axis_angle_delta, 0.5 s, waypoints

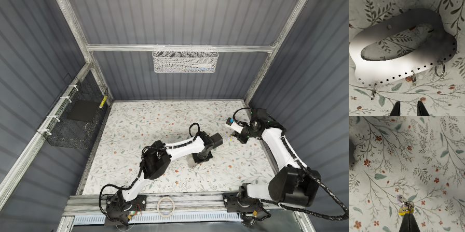R 308 -294 168, 41 30 -87, 80 -58 18, 0. L 200 -104 61, 2 -9 -100, 22 -97 9, 20. Camera -119 67 876, 63 -2 -78, -3 -100 1

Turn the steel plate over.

right position: 0.0 0.0 0.0; rotation: 0.58 0.81 0.13 0.1; gripper: 0.0
left position: 4.5 5.7 4.0; rotation: -0.51 -0.78 -0.36 6.1; gripper: 2.7
